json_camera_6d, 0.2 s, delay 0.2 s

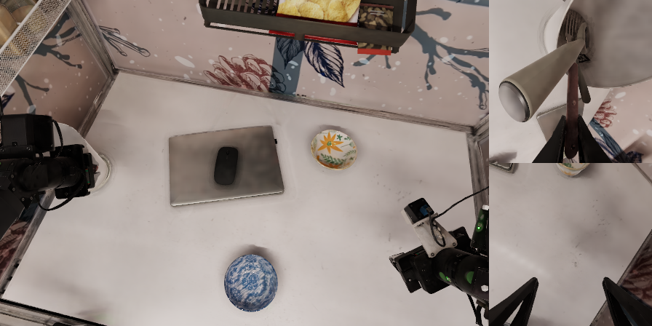R 337 173 588, -2 4 100, 91 -41 4, 86. L -336 14 670, 8 -3 100, -12 -99 -2, 13. Camera 758, 0 -43 -90
{"right": {"position": [0.337, 0.173, 0.588], "rotation": [-0.416, -0.909, 0.029, 0.909, -0.415, 0.039], "gripper": 0.086}, "left": {"position": [-0.336, 0.014, 0.670], "rotation": [-0.990, 0.116, 0.085, -0.118, -0.993, -0.021], "gripper": 0.013}}

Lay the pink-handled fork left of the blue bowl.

{"right": {"position": [0.337, 0.173, 0.588], "rotation": [-0.416, -0.909, 0.028, 0.909, -0.415, 0.039], "gripper": 0.087}, "left": {"position": [-0.327, 0.001, 0.660], "rotation": [-0.967, 0.245, 0.067, -0.240, -0.968, 0.075], "gripper": 0.000}}
